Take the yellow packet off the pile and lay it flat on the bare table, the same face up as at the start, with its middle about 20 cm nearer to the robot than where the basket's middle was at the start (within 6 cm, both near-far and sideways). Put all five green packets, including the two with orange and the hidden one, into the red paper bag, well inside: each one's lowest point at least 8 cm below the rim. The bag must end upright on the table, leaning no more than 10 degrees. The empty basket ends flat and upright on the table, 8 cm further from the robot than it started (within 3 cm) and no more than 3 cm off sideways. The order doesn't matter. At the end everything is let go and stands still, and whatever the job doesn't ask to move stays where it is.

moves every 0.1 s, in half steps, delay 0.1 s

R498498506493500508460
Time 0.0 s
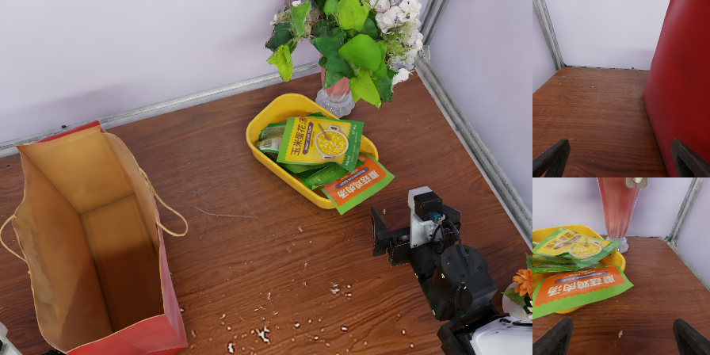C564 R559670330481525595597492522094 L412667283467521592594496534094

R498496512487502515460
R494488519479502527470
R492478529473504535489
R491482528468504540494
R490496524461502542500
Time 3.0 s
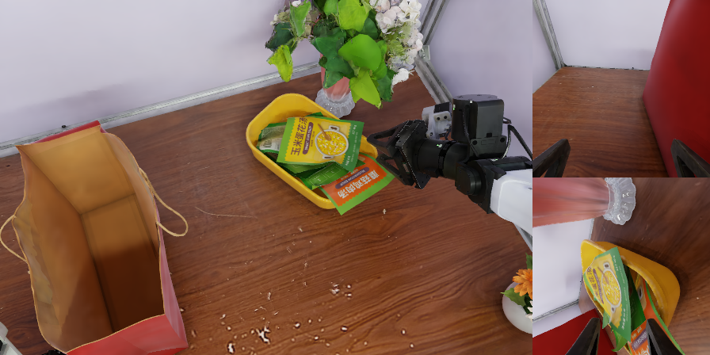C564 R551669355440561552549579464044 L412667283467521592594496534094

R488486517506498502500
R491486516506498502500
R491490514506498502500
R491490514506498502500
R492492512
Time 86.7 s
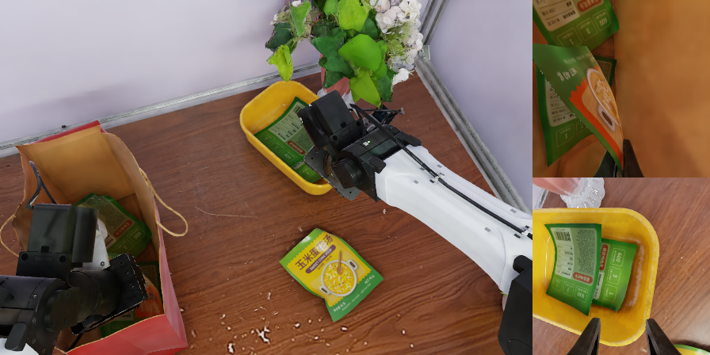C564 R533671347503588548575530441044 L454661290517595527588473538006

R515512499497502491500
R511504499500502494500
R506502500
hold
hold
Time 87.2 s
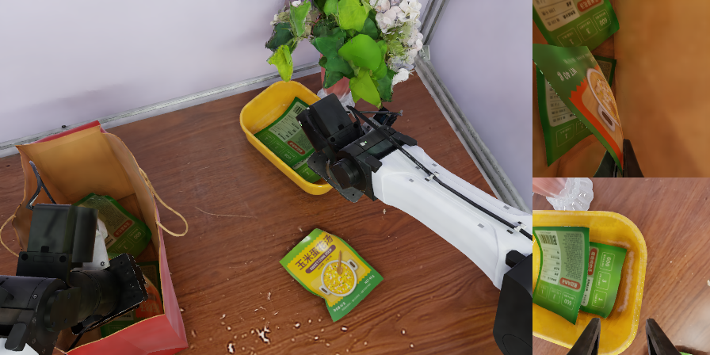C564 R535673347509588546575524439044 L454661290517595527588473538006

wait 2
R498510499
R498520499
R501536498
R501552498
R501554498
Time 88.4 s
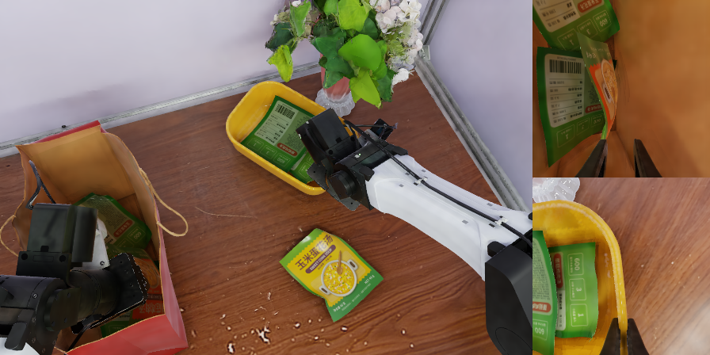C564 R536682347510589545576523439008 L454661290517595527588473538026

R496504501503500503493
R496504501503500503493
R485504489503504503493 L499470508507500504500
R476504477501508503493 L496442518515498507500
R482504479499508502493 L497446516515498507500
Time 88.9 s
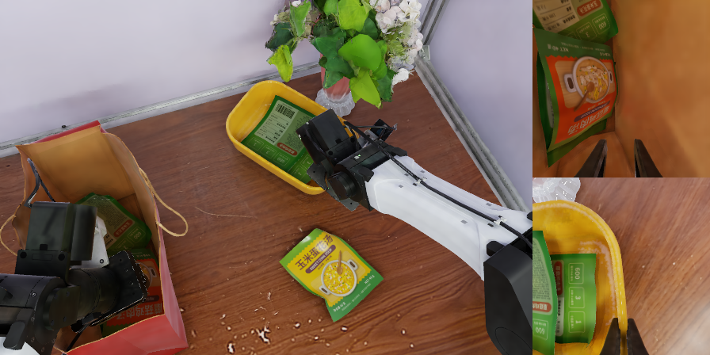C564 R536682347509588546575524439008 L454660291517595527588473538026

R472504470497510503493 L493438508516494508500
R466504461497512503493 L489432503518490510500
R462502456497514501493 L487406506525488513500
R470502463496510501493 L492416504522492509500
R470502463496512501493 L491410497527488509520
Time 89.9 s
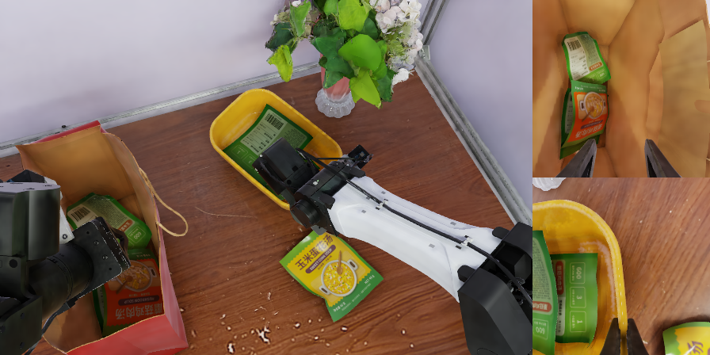C564 R524682336515587547566526430008 L450634297504585553586470542046

R472500459496518499493 L480398497537476508500
R477500463496518499493 L477394499539476509500
R482498471496514499493 L479404499535478508500
R490498478496510499525 L481402500535478508500
R497498484497506497525 L482404498535478508500
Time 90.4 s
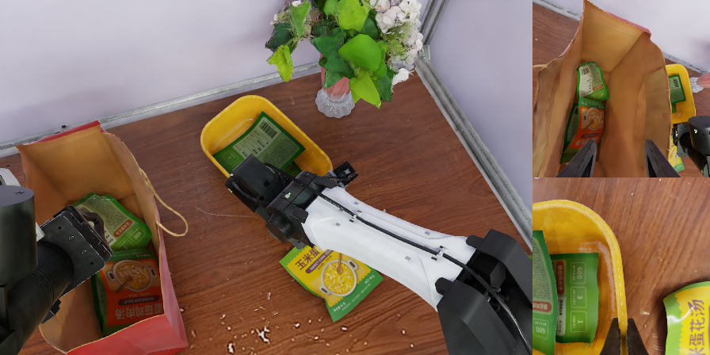C564 R518682330518587545560527424010 L446620298492574567582466547046

R502472488495504496519 L486424497528482505500
R501446490495502496500 L489444494522488503500
R508430513505502497514 L492460493516492503500
R516428533513502500514 L496468492512496502500
R532450555521504501508 L499470491512498502500
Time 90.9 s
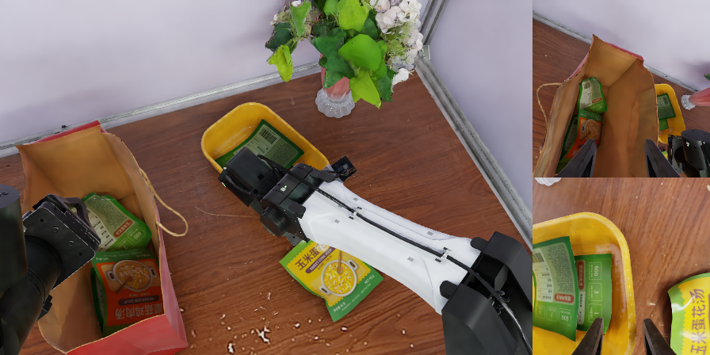C564 R516677331518587546558529424041 L445613299486568572579464550046

R535458573528504503500 L499470491510498501500
R530460567528504503500 L501474492510498501500
R523462563528502505500 L500484494506498500500
R512460559530500506500 L500496500
R510460558529500508500 L499504502
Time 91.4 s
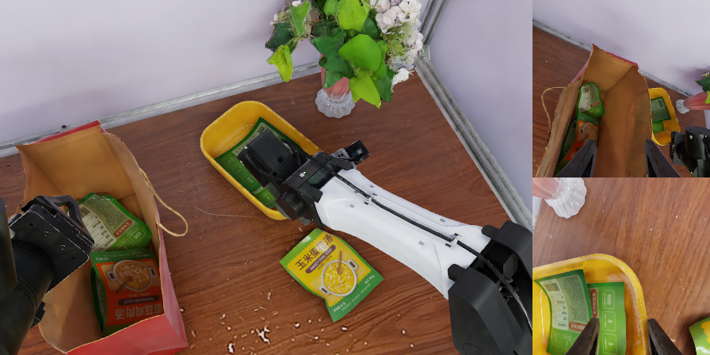C564 R522676342519582554555537425045 L444608298484563576578461548046

R506458551527498507500 L499508502
R506456540521500507500 L499508502
R505458535519500506500 L499508502
R503458530518500504500 L501508503
R505462529518500504500 L502508501
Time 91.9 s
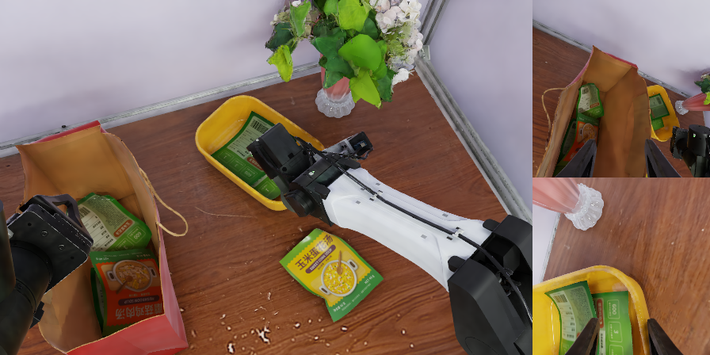C564 R523676349517577562554545429045 L444608298484563576578461548046

R506464527516500503500 L500508500
R508468526516500503500 L500508500
R508468526516500503500 L500508500
R508470521514500503500 L500508500
R505468516511500504500 L500508500
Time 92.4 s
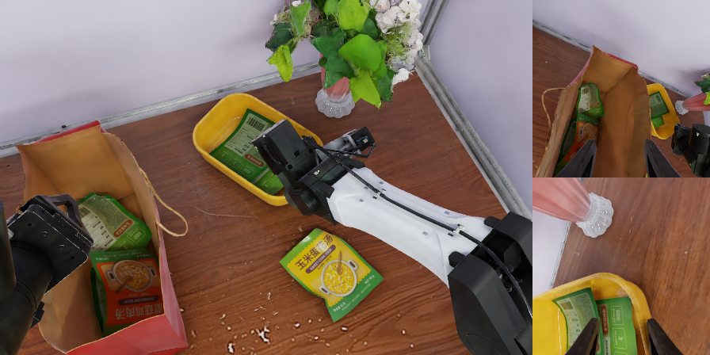C564 R524676353516573567554550432045 L444608298484563576578461549046

R503468511509500503500 L501504503
R502468507508500503500 L501504503
R502470507506500502500
R503470505506500502500
R503470505506500502500
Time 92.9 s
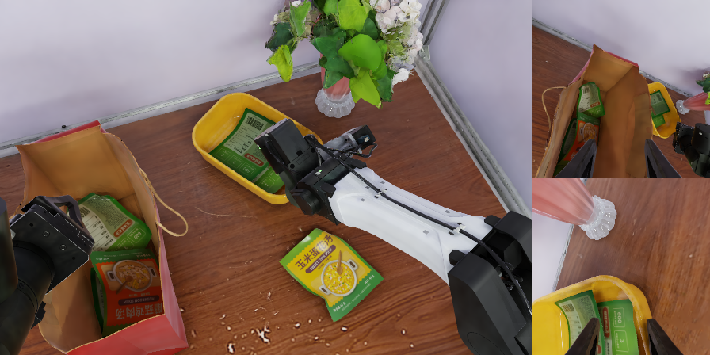C564 R524675354516572568554552433045 L444609298484564576578461549046

R501472504
R501478503
R499490502
hold
hold
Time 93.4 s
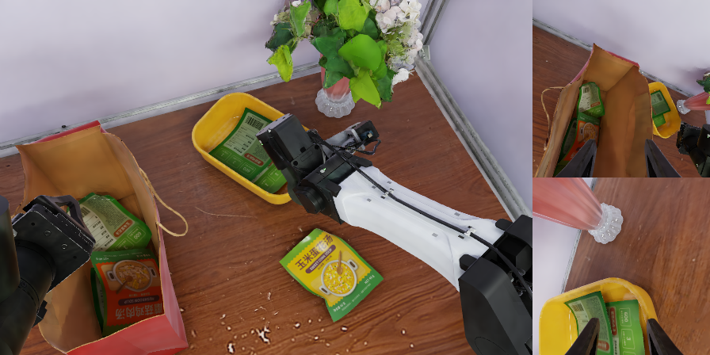C564 R525672355515570570553554435045 L444609298484564575578462549046

hold
R485494493
R473486487500496500500
R455490496501482503500
R444504503503470505500
R440518522504456508500
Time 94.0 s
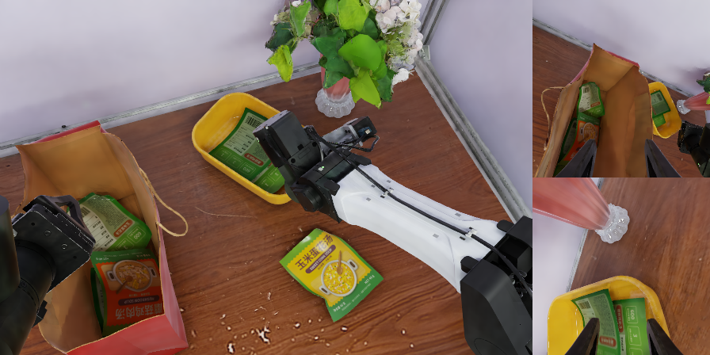C564 R522669356513569572554555437045 L444609298484564575578462549046

R437532538505448510500
R438546547503442511500
R442556554503442511500
R453570546499454508500
R458578530497466503500
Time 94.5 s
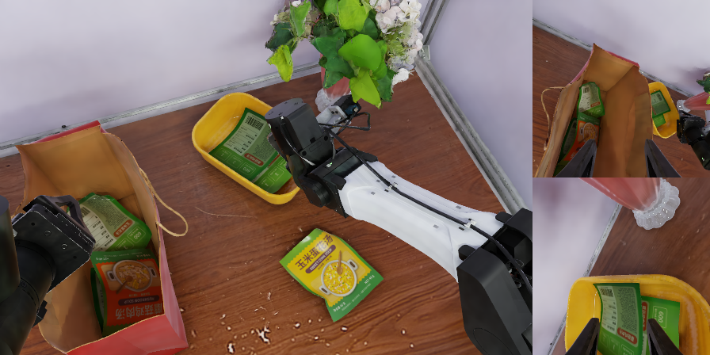C564 R515669365490564576565562456045 L444609298484564575578462549046

R458576513495476503500
R460568508497482503500
R461556504496486505500
R466546501498488506500
R468540500496490505500
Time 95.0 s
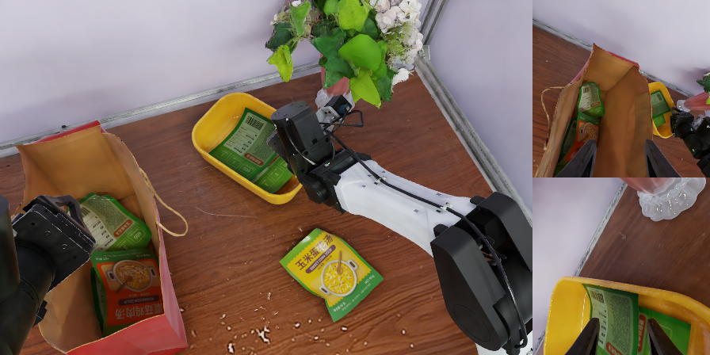C564 R513678368485565574569561461045 L444609298484564575578462549046

R468538500496490505500
R469542498496492505500
R469544498495492503500
R470542496495492503500
R467540497495492503500
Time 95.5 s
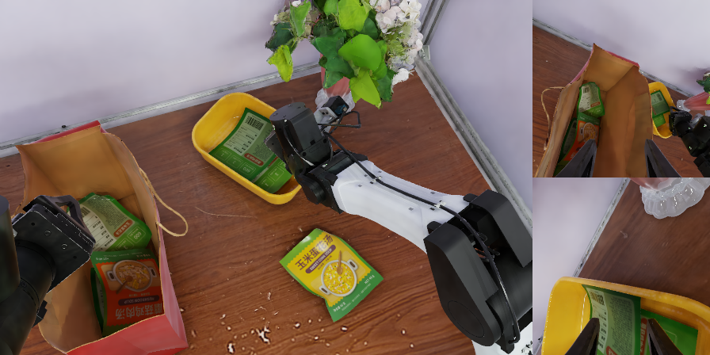C564 R512679369484564575568562462045 L444609298484564575578462549046

R465540497495492503500
R465542497495492503500
R468548496495492503500
R470546494495492503500
R475542494495494503500
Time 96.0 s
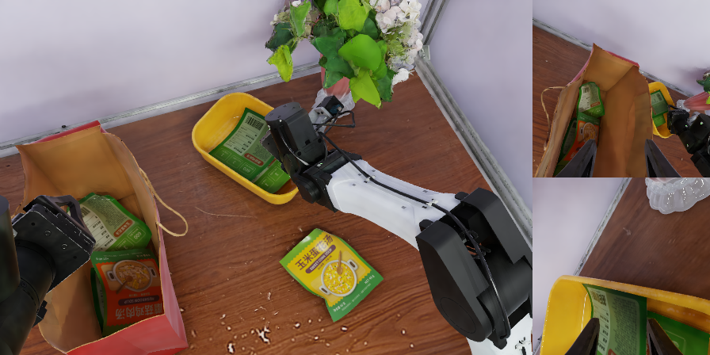C564 R510680370483564575569562462045 L444609298484564575578462549046

R475536494495494503500
R475532494497494503500
R477532494497494503500
R477534494495494503500
R481532494495494503500
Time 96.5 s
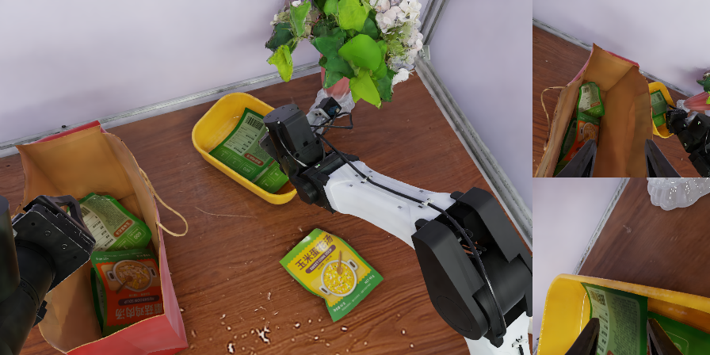C564 R509682370483564575569562462045 L444609298484564575578462549046

R485520495497494503500
R491506497
R496498499
hold
R503502497
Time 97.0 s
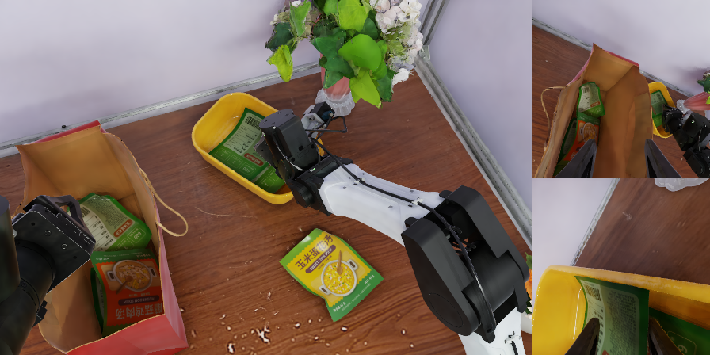C564 R507685370480565573569563464045 L444609298484564575578462549046

R505504497
R505504497
R505504497
R505504497
R505502497
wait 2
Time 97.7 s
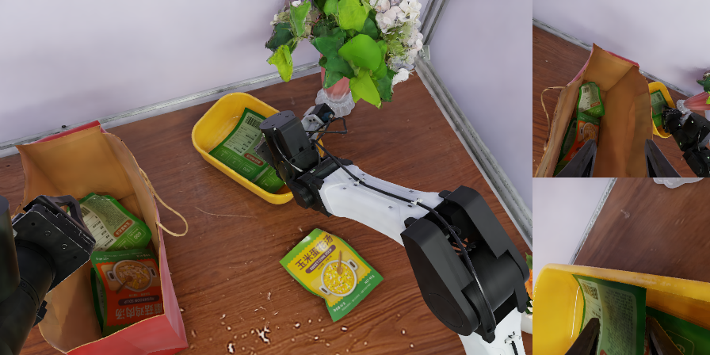C564 R507686369480565573569562463045 L444609298484564575578462549046

R501494503
R499494502
R502496501499500497480
R504496501497498495480
R502490501496498494488
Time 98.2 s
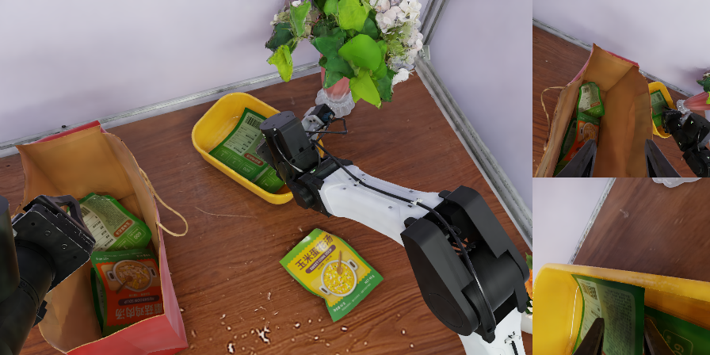C564 R507686369480565573569562463037 L444609298484564575578462549046

R502482501496498494500
R499474502499498497500
R497466503
R494460504504498506494
R491450508509498511494
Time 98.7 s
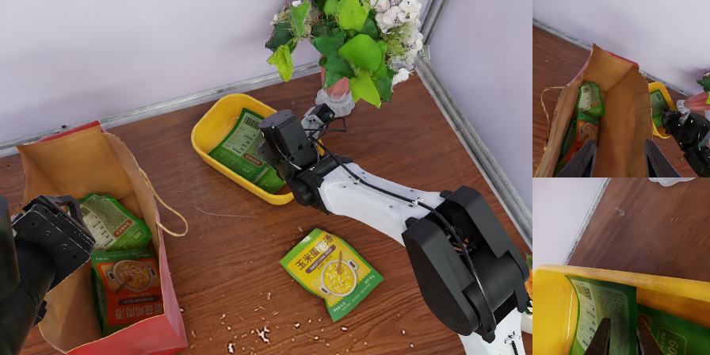C564 R507687369481568571570560462025 L444609298484564575578462549046

R489442509511498516494
R484434509515498520500
R479428512517500525495
R478424516518500527500
R478426516520500530484
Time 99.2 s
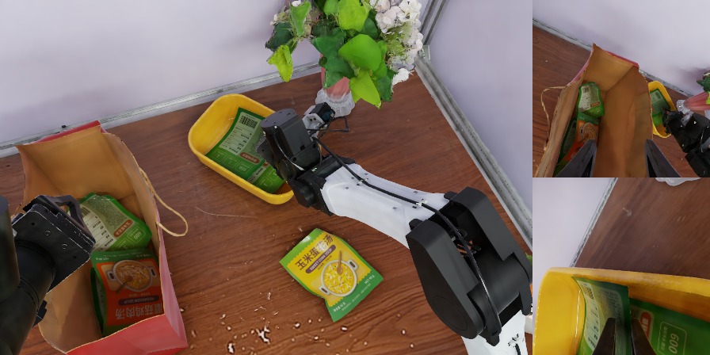C564 R506684369477565572567564463016 L444609298484564575578462549046

R480430515521500532485
R484436511518498527491
R485436512516498522492
R499426504510500527492
R515414494506502532493
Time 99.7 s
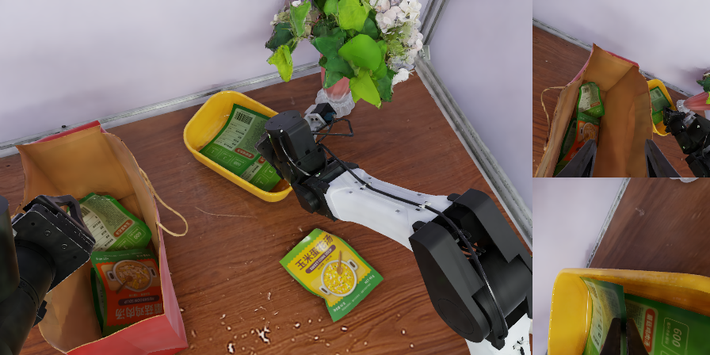C564 R504681369471559575561572466008 L444609298484564575578462549046

R535402482502504539493
R545390479500506544493
R530404487502504539493
R515404475507502542493
R502408463510500546493
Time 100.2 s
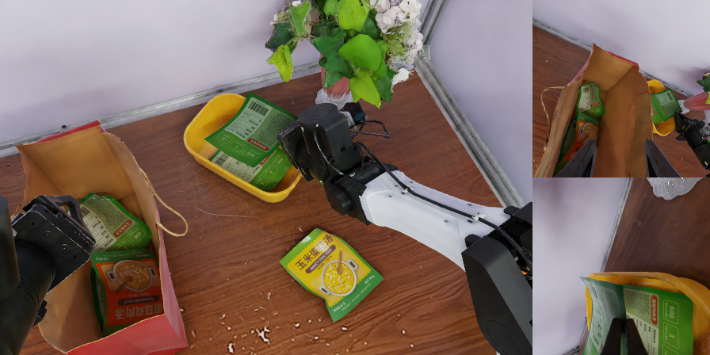C564 R513670365464556575545581462007 L444609298484564575578462549046

R501426465509500537493
R489408465518500542493 L507490504503502491500
R478394463525500546493 L513480511506502483500
R480410466523500537493 L513482511506502483500
R470398465525500540493 L518478516506502475500
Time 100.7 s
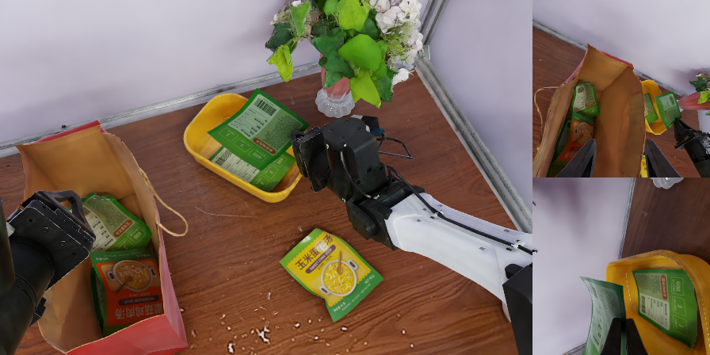C564 R515663356456546577527588462007 L446607299488562577577457547046

R466388463528500543493 L523476520507502466500
R475400466525502538493 L519478519506502470500
R470394469527504539493 L520478517506504468500
R467388472527506540493 L522478518508504465500
R467394472525506538493 L521476520509502467500
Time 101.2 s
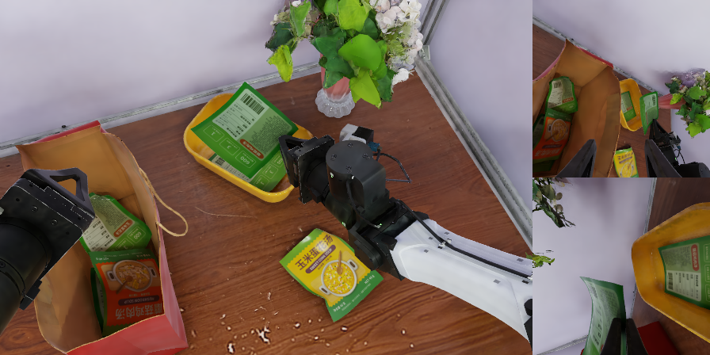C564 R509653349449532580512595470007 L450602302498560580570443544046

R461390470525506540493 L524472523509502465500
R461386472525508540493 L525466527511504466500
R458386473523508539493 L522464528514504465500
R453382476523508539493 L519466525513502468500
R450374479525510540493 L518468523512502470500
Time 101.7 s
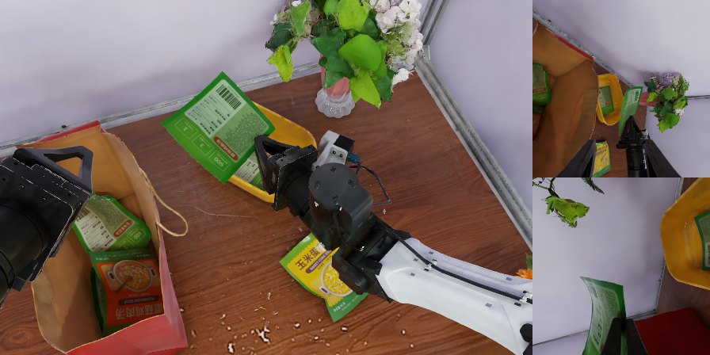C564 R498641342445514582494597479007 L454597306512555583556427540046

R449372483525510540493 L518468523511502472500
R448384485522510537493 L511476518509502480500
R451408488516508533493 L504484512508500488500
R458430492514508528493 L501490509506500494500
R466442493511508523493 L497492508
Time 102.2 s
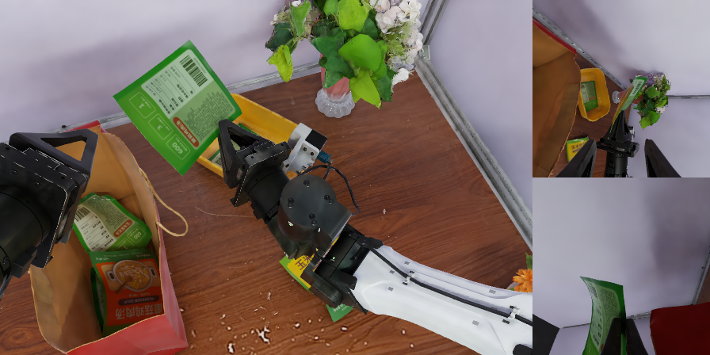C564 R487624338446496584476596489007 L457593308519550585547420537046

R480452497509506518493 L498496506
R482454498509506518493 L496496505
R484454499509504516493 L496498505
R480458497508504515493 L497502503
R481462494508502513493 L499504502
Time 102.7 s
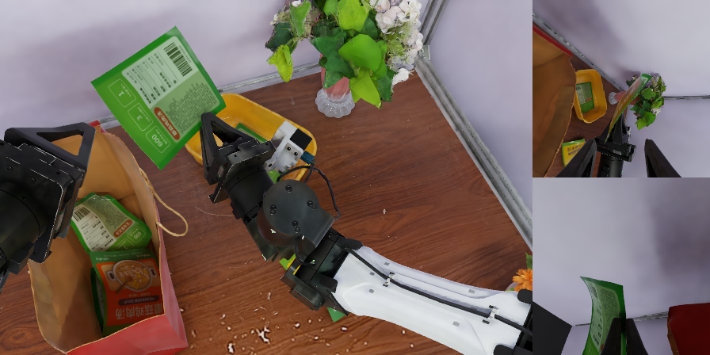C564 R482618337449488585468594494007 L457592309519547586545418535046

R483464494506502513493 L500504500
R483468494506502513493
R482468496506502513493
R482468496507502511494
R486472497507500511494
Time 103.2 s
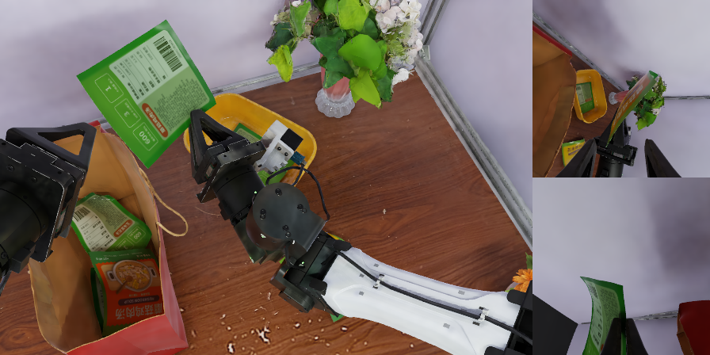C564 R479615335450484585464593496007 L457593309520547586545418535046

R492476497506500508494
R494480498506500506494
R494480498504500506494
R494482500504500506494
R494482500504500506494
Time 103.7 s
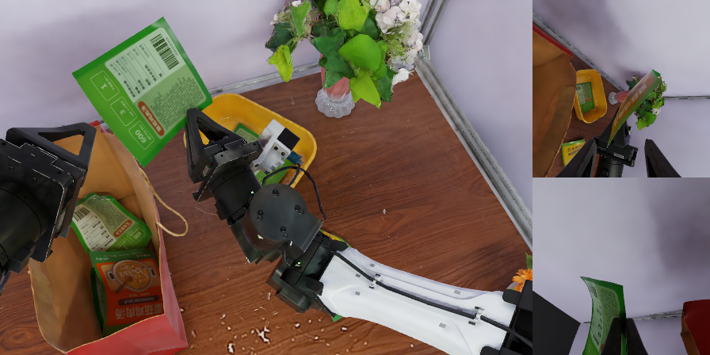C564 R478614335450483585462593497007 L457593309520547586545418535046

R494484498504500506494
R496490499
R498496499
hold
hold
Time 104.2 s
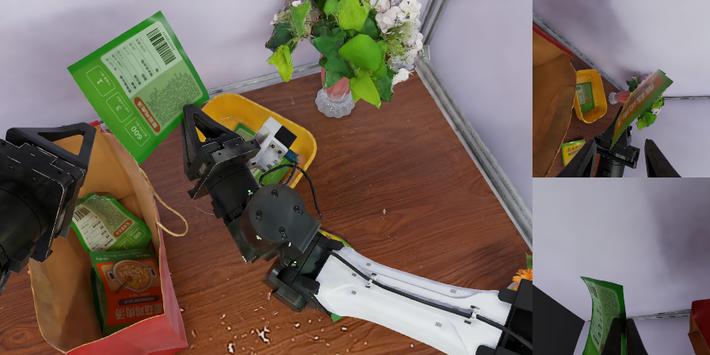C564 R478611335451480585459591498007 L457593309520547586545418535046

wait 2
L501500503504504508500
L504498508508508513500
L504494512517514525500
L508486515523518531500
L509476516530520535500
